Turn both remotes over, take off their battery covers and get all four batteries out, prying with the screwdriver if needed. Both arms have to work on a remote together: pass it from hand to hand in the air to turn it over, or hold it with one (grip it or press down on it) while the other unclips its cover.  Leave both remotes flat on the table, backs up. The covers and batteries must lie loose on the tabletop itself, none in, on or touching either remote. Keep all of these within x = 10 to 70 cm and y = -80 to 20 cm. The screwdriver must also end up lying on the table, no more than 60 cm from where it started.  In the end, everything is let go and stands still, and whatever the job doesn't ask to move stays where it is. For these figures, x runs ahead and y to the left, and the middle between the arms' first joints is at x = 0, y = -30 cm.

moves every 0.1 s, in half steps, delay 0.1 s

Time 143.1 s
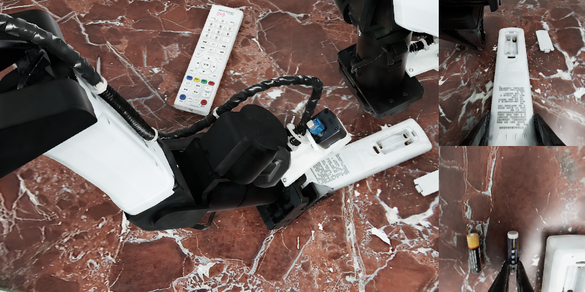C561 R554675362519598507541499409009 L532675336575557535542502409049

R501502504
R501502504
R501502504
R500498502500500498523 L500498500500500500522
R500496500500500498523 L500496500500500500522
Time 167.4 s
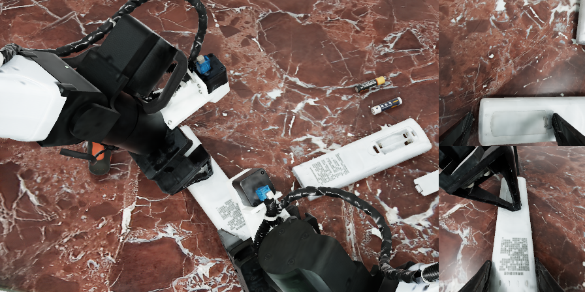C561 R506673320451554569582502557049 L490673345545586525558493419089

R502504498 L495506497
R502504498 L495506495
R502504498 L495506495
R502504500 L495506495
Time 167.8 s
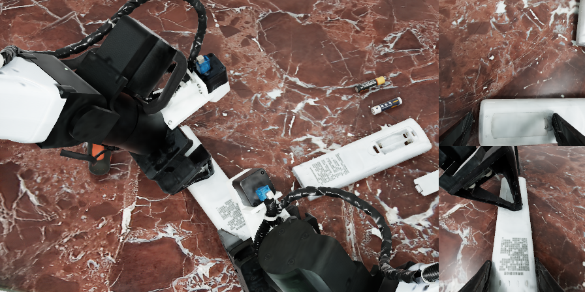C561 R506673320451554569582502557049 L490673345546585526558494419089

R502504500 L495506495
R502504498 L495506495498502500478
R502504498 L495506495498502500478
R502504498 L493506497498500502488
R502504500 L493506497498500502491
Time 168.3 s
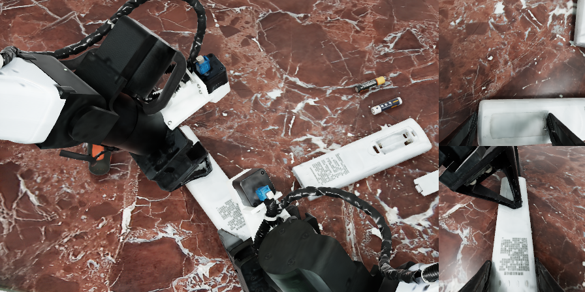C561 R506673320451554569582502557049 L491673345547585525557493418078

R502504500 L493506497498500502491
R502504500 L493506497498500502491
R502504498 L496502499492500500490
R502504498 L496498501487500494490
R502504500 L498494500480500490490
R502504500 L498490500477500488490
R502504500 L496490499475500487490
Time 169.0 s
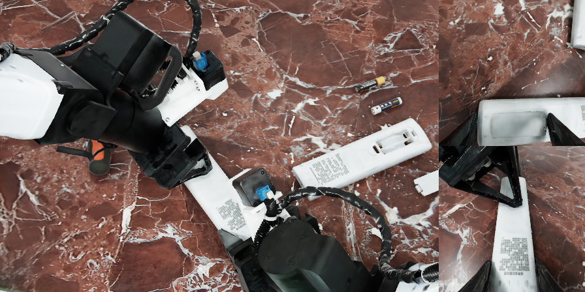C561 R506673320451554569582502557049 L491672345550584521557486419078

R502504498 L496490501475500487490
R502504498 L498492500480498492490
R502504498 L498494500485498495490
R502504500 L498496500489496498514
